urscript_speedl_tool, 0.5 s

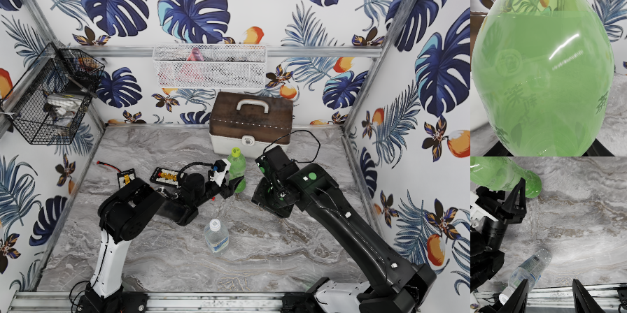R 82 646 349, -24 92 32, 87 35 -36, 47. L 4 776 538, 77 7 64, 64 -1 -77, 57. Camera 885, 0 78 62, 100 0 0

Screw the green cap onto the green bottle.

speedl(in_tool([0.000, 0.000, 0.000, 0.00, 0.00, 0.00]), a=5) # right
rq_move(123) # right
speedl(in_tool([-0.003, 0.000, -0.001, 0.00, 0.00, 0.00]), a=5) # left
rq_move(207) # left
